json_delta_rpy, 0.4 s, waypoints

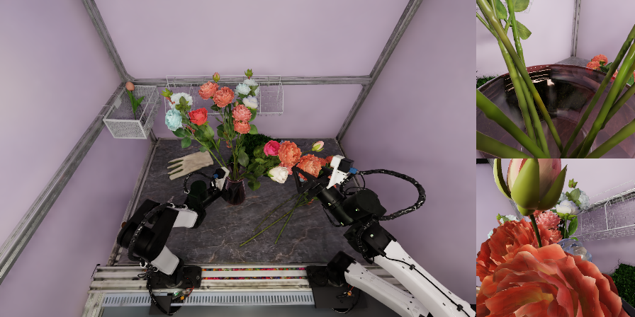R 238 -141 394, 82 54 16, 55 -72 -42, 84. L 346 76 172, 66 -75 -6, -75 -66 1, 66. Camera -120 59 880, 63 0 -78, -1 -100 0

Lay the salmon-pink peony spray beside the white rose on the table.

{"right": {"position": {"x": -2.8, "y": -1.8, "z": 14.7}, "rotation": {"roll": 2.0, "pitch": -2.2, "yaw": 0.4}, "grip": 0.69}, "left": {"position": {"x": -0.1, "y": -0.1, "z": 0.0}, "rotation": {"roll": 0.0, "pitch": 0.0, "yaw": -0.1}, "grip": 0.67}}
